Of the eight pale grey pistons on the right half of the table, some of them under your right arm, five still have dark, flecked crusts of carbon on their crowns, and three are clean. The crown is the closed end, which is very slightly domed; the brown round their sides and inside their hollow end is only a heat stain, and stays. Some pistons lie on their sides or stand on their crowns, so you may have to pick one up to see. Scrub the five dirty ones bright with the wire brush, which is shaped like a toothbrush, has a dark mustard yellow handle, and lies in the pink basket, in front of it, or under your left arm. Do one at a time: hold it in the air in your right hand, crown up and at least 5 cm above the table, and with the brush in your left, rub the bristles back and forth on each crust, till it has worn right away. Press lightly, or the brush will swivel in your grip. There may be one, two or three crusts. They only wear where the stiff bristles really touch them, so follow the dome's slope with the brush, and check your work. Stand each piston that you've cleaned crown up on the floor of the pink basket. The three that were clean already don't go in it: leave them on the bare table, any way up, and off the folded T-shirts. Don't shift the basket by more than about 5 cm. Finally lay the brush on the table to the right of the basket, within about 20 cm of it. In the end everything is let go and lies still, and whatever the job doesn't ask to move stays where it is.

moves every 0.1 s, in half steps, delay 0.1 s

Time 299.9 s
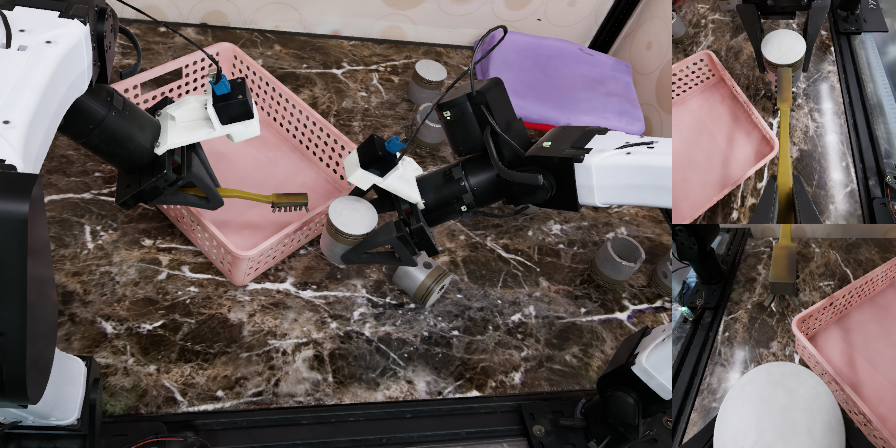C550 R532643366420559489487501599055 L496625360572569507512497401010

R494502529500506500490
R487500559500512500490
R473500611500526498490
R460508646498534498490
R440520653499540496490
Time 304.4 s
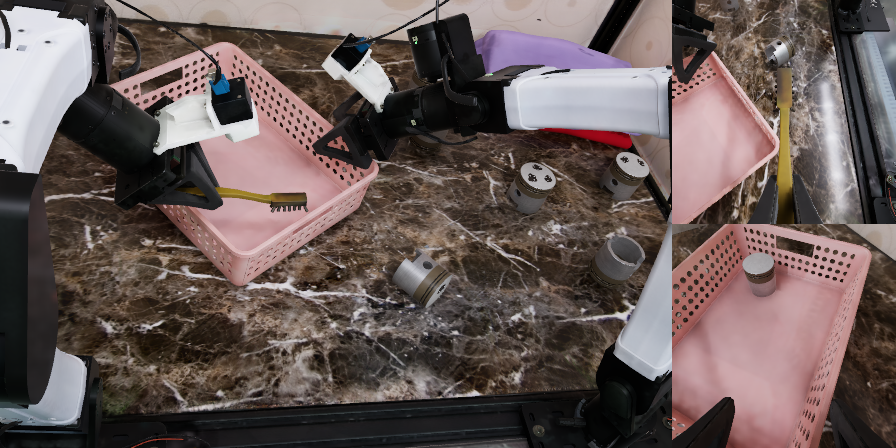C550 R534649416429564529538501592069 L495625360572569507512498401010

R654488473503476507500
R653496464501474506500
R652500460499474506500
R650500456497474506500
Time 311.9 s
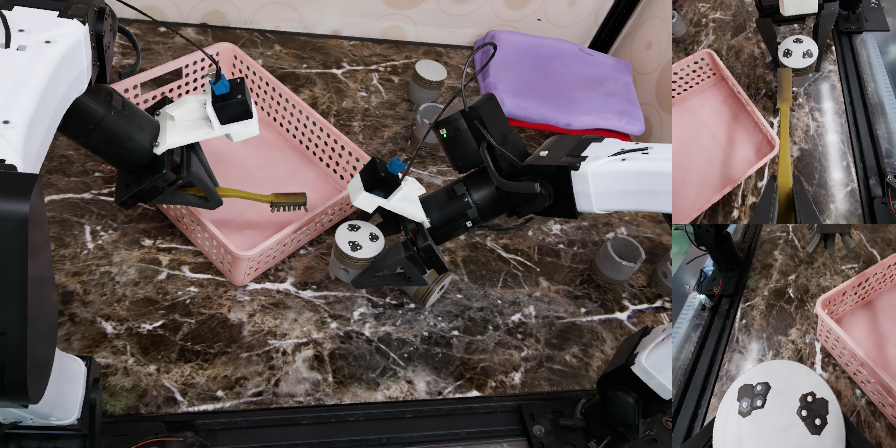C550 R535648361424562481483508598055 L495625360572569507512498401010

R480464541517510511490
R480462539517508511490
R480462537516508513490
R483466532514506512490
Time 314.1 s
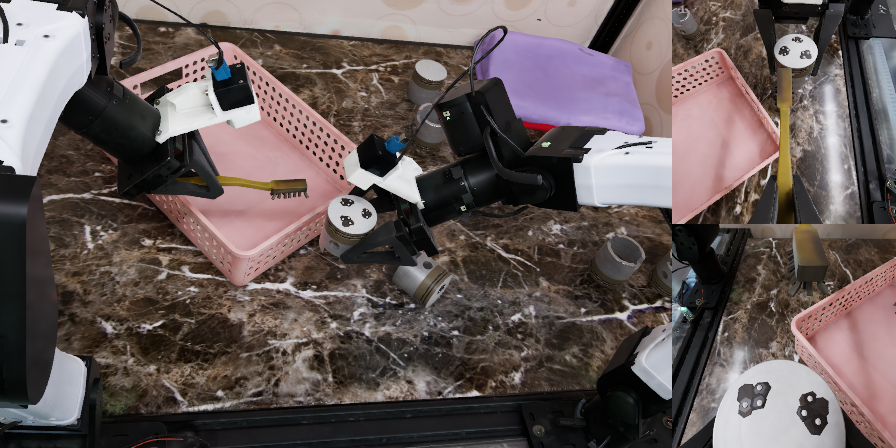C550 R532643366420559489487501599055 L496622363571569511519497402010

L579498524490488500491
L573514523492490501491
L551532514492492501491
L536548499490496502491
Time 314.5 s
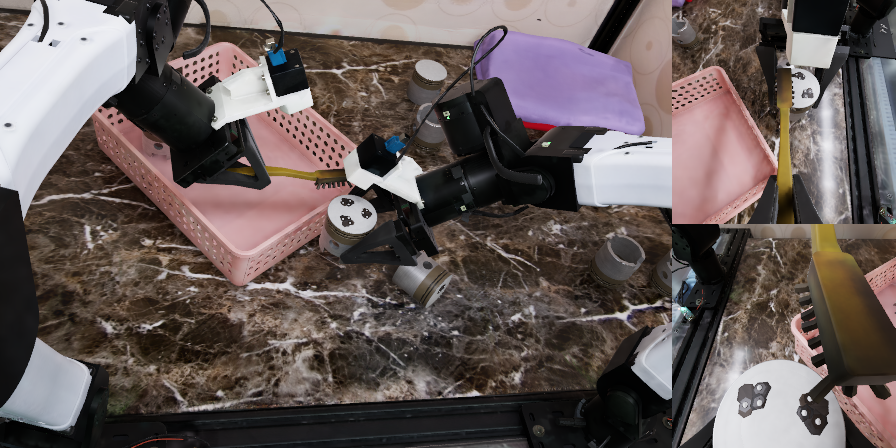C550 R532643366420559489487500599055 L508620364571570509521492402010

L519544497489496504491
L510530500493496503491
L505516505
L504516503
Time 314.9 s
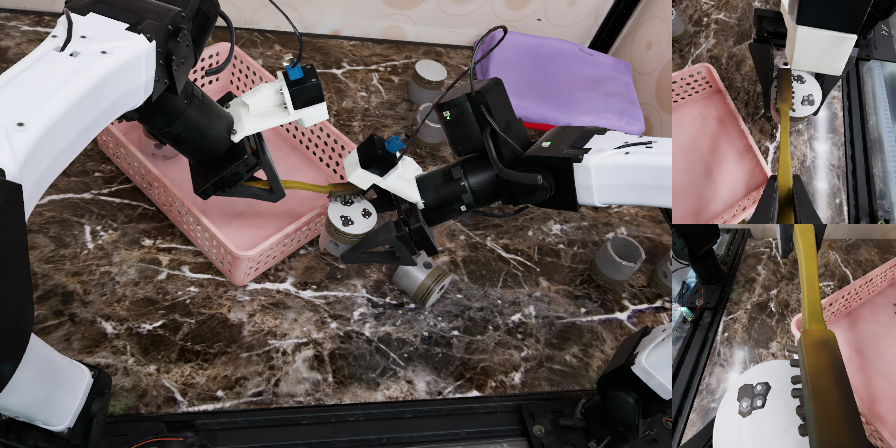C550 R532643366420559489487501599055 L511624364571570507522488403010

L502516498
L502516498
L500512498
L500506500
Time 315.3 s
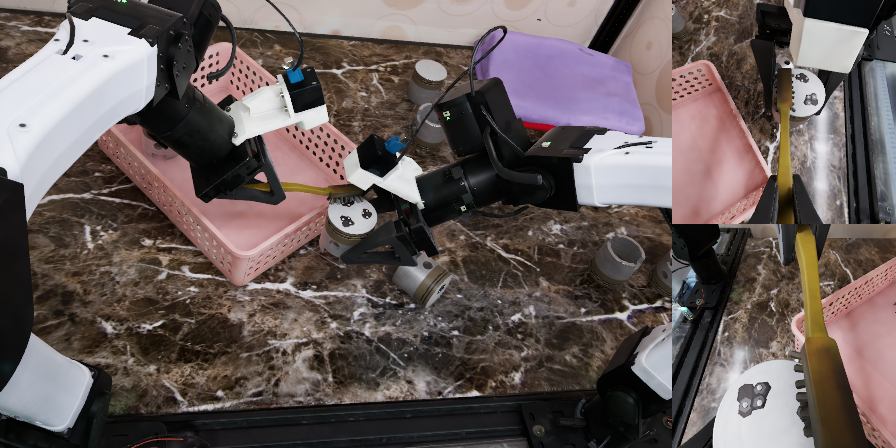C550 R532643366420559489487501599055 L511626364570571507523487403010

hold
hold
hold
hold
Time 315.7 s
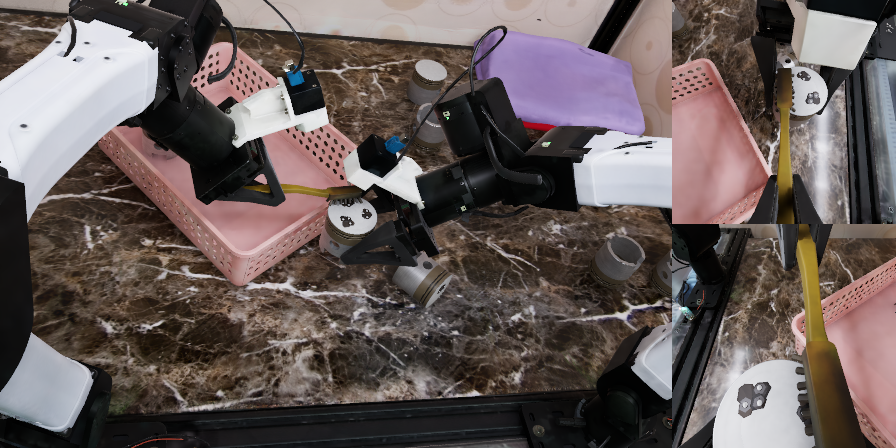C550 R532643366420559489487501599055 L511626364570571508523488404010

hold
R500500498 L499512492496502501491
R499502496 L496526483491502503491
R503502507500502500490 L488530488491498503491
R507498519502506500490 L479532491489494504491
R497494508504502503490 L483526489489496506491
R487492492505496505490 L493522481489498506491
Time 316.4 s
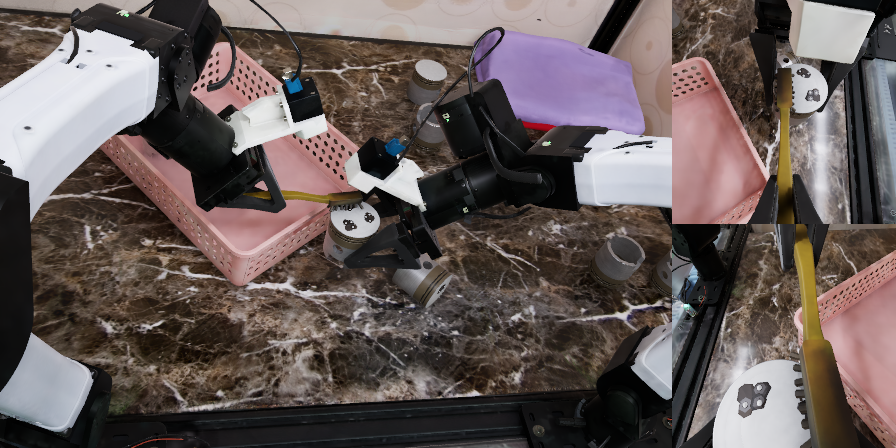C550 R534644366421561488488504599055 L511628364571570507523486404010

R479490477507490505490 L500520476489502508491
R475490468507488507490 L504518472489504508491
R482488487507494507490 L495518481491502509491
R492488515507502507490 L483518493493496507491
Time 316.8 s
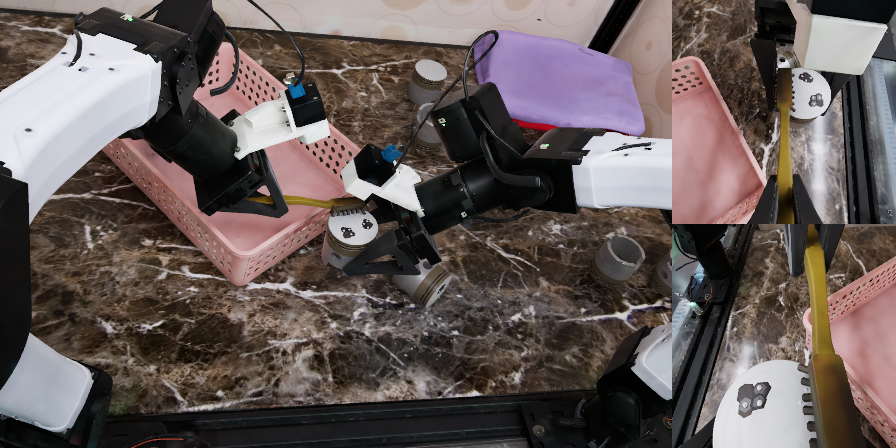C550 R533645363422561485484504599055 L512629363571570505521486403010

R501488535507510507490 L471518502493492507491
R506488543507512507490 L467518505493490507491
R496488524507506507490 L478518497491494507491
R486488498507496507490 L492518485491500507491
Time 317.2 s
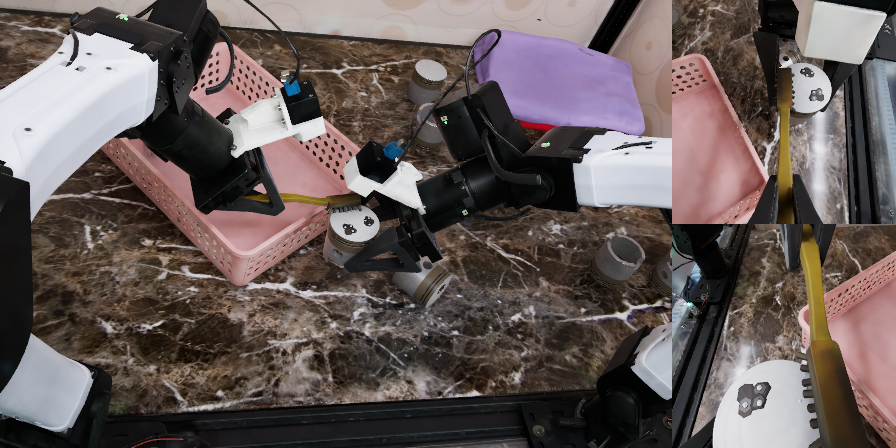C550 R534645365422561487487504599055 L511629364571570507524486404010

R477488476507490507490 L502518474491504507491
R473488466507486507490 L506518471489506508491
R480488487507494507490 L497518479491502509491
R492486515507502507490 L483518493493498509491
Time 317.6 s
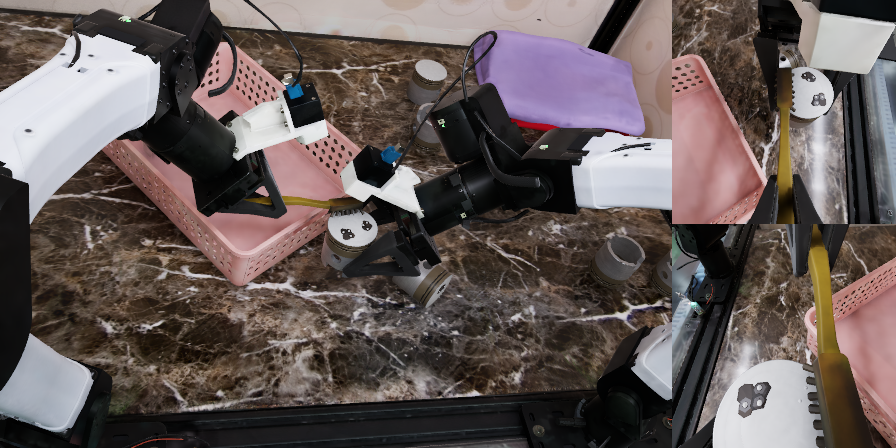C550 R533645363423562485485505599055 L512629363571570505522485404010

R495484532509506509490 L475516502495492507491
R500484542509510509490 L469516507495490507491
R492484523509504509490 L480516499493494507491
R482484499509496509490 L492516487491500507491
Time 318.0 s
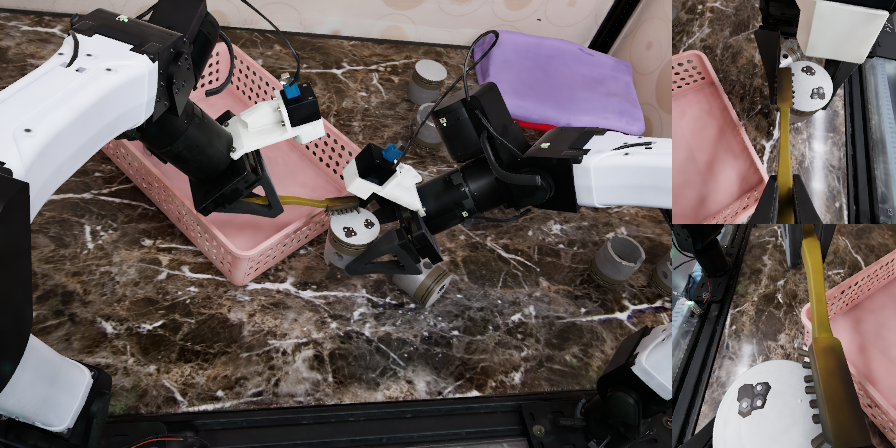C550 R534645364423562487487505599055 L511630364570571507524485404010

R484484502509496509490 L505490497501504504491
R488484512509500509490 L509464509510504501491
R490484515509502509490 L507458507524518502491
R490486513509502509490 L504460501538534502491
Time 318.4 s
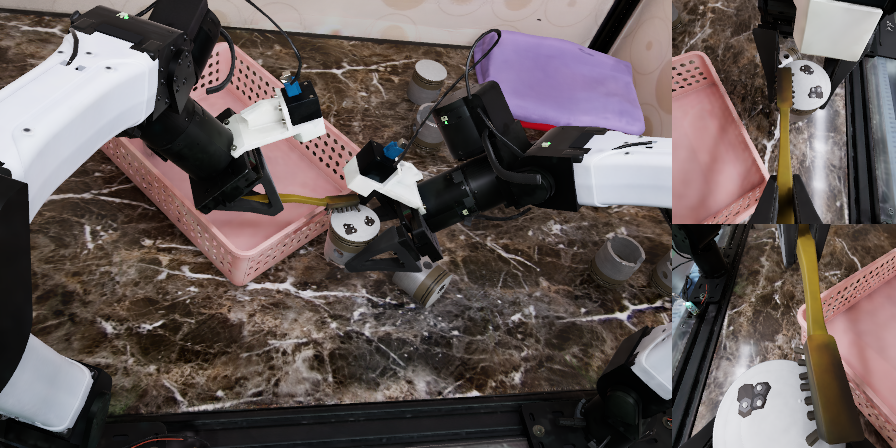C550 R534645365422561487487504599055 L511628364570571507523487404010

R493490507505500507490 L502468500544538501491
R495494505505500505490 L502470498547538499491
R495496503 L499486492537530497491
R497498504 L494506483525524498491
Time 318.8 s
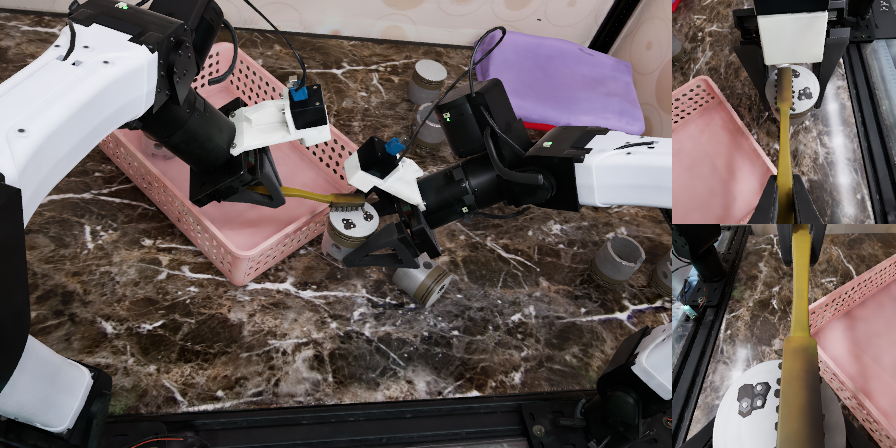C550 R533644366421560488487502599055 L511626364570571508508503400010

R497498504 L494512483514516498491
L498506488507512497491
L499500496505506497491
L499498496
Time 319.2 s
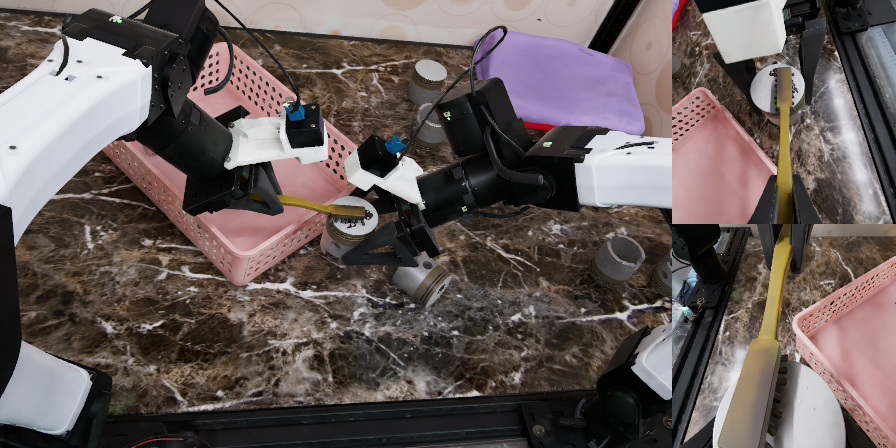C550 R532643366420559489487501599055 L511627362571570508500511401010

L499500496
L497500495
L497500495
L496498497
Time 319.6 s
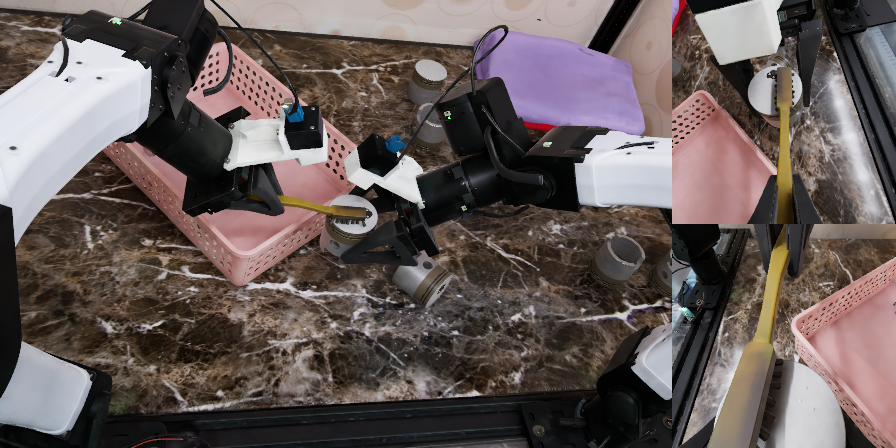C550 R532643366420559489487501599055 L511627361572569508499512401010

R502504498
R502504498
R502506498
R502504498
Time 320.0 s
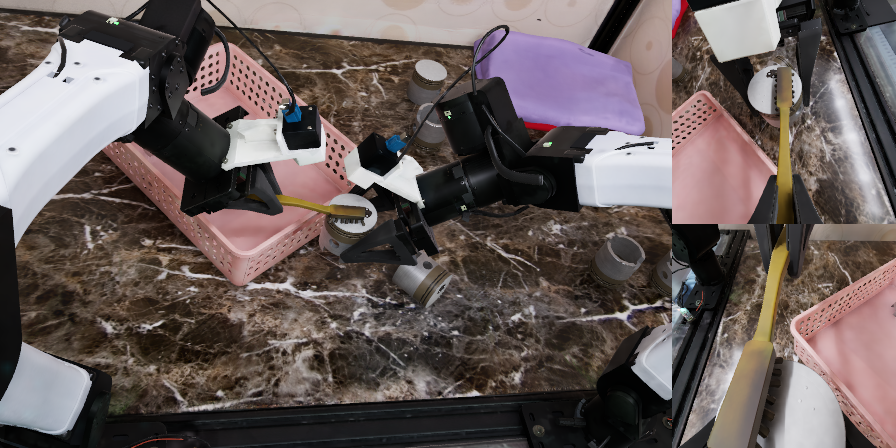C550 R532643366419558490487500599055 L511627362572569508499513401010

R502504498
R502504498
R502504498
R501504496 L499512494494498501491
R501504494498498498490 L496526487488496502491
R499504492 L485532492486490502491
R497500493 L474534500483482504491
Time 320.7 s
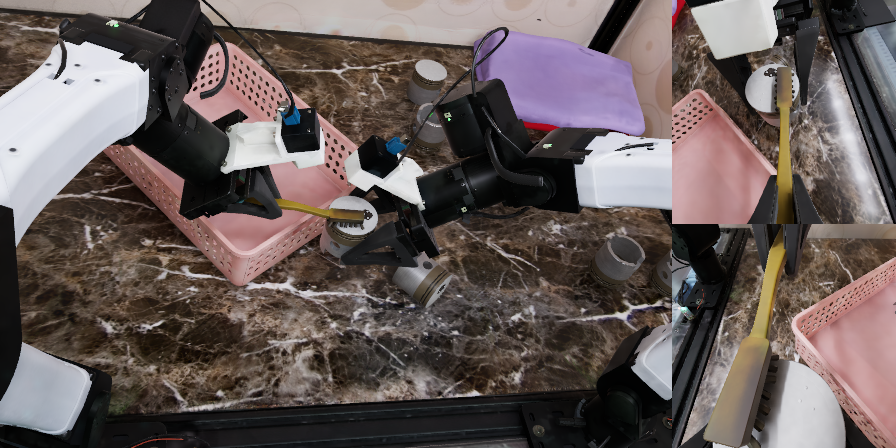C550 R533643366420559489487501599055 L511628361573569506499510401010

R495496495 L484528498493494507491
R493494495 L500524490501508508491
R493492493 L513522480504516511491
R493492493 L518522474504520511491
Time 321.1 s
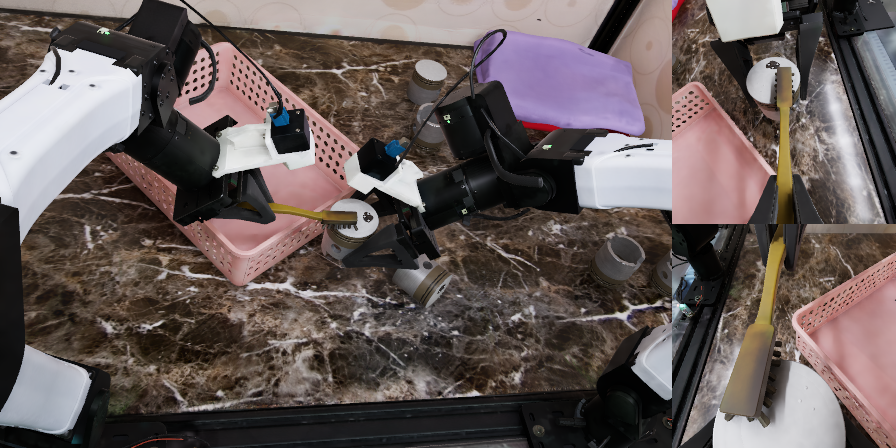C550 R533644366421560490488501599055 L510630360573568506501508400010

R493492495 L504522486497506510491
R492490497 L485522504491488509491
R492490499 L471520516489480508491
R492490499 L464522521489476508491
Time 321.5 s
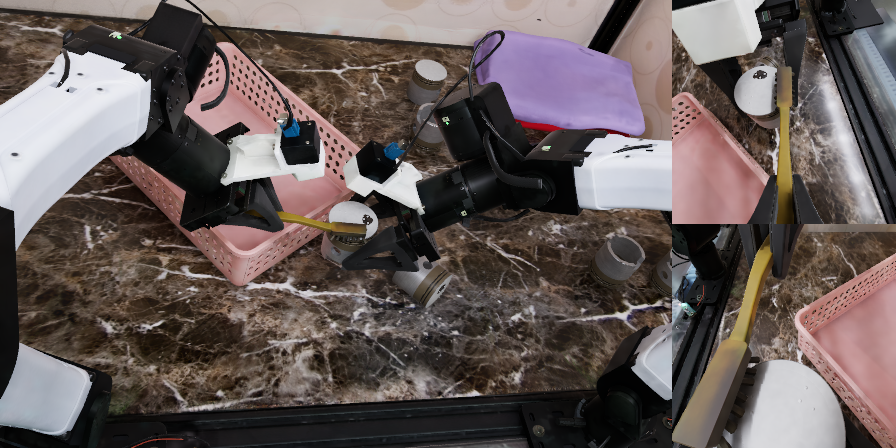C550 R533645365421560489487501599055 L511630358574568503497508400010

R494490497 L480522511497490510491
R494490497499496504490 L496522497502504510491
R496490499 L513522484504514511491
R496490499 L520522477504518511491
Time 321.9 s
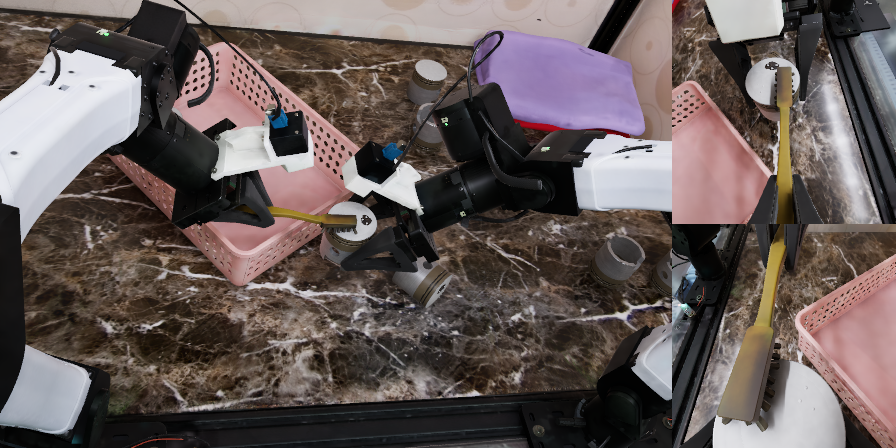C550 R533644365421560489487501599055 L509630359574567505501506400010

R496492499 L504522488499504510491
R496492501 L485524504490488511491
R496492501 L469524518488480510491
R496492501 L462524523488476510491
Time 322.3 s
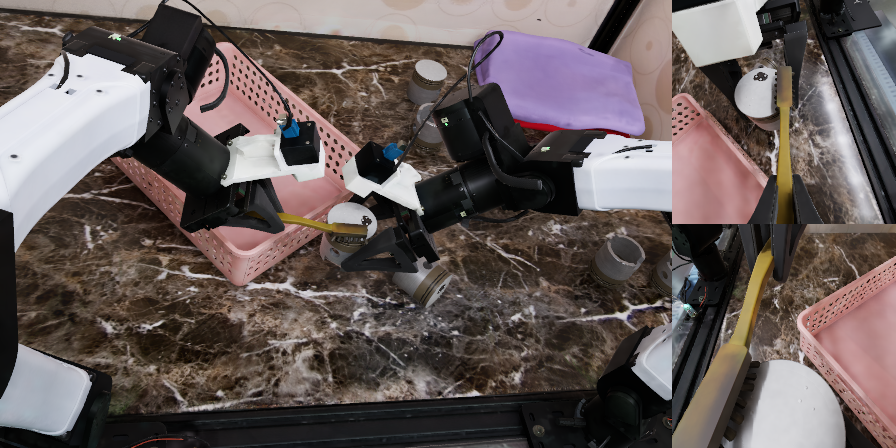C550 R532644365421560488487501599055 L512630358574567503497508400010

R496494499 L476526513494486511491
L494528501500500514491
R503500507500500500490 L504500511510504512491
R506500513500504500490 L510472526519504509491
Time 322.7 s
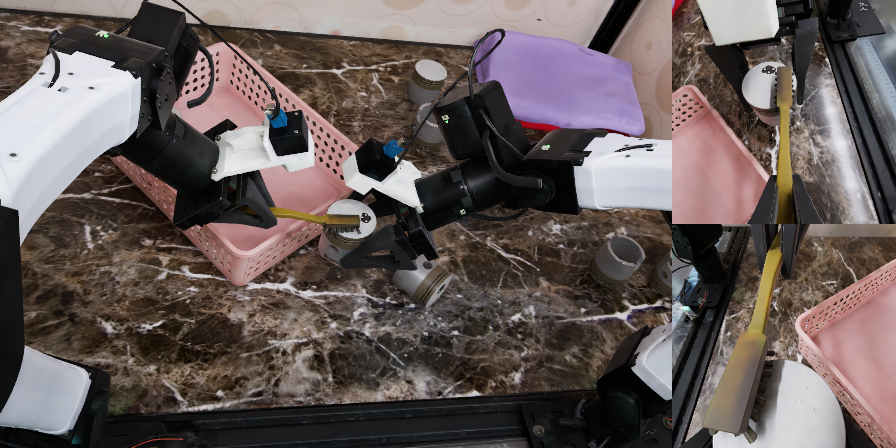C550 R532644365420559488486501599055 L510629359575566504501506400010

R504498515 L505466531504486527491
R504502513 L504466529487470543491
R511514510501506494490 L521478519480474541491
R515522508499506492490 L532494513481482534491
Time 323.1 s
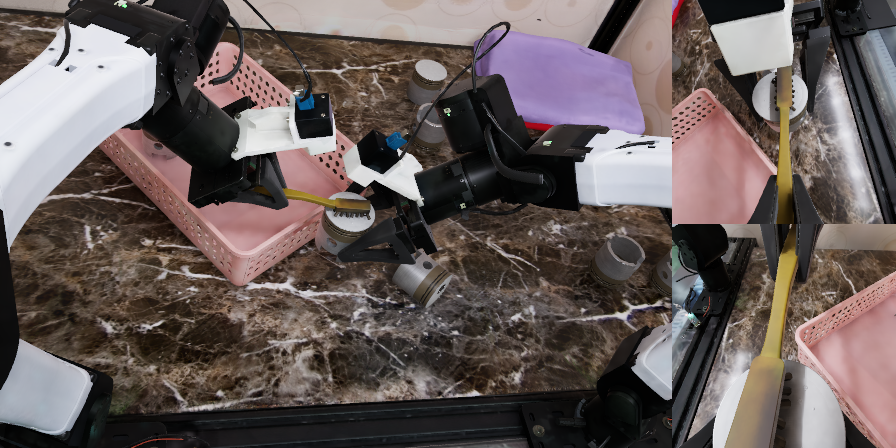C550 R531641365418556487484500599055 L513623362568573508503508400010

R515524508500506490490 L521508509486488524491
R515524506500506490490 L507508507492490515491
R512522504499504492490 L497506510496490512491
R510520501499504492490 L495506507499492510491
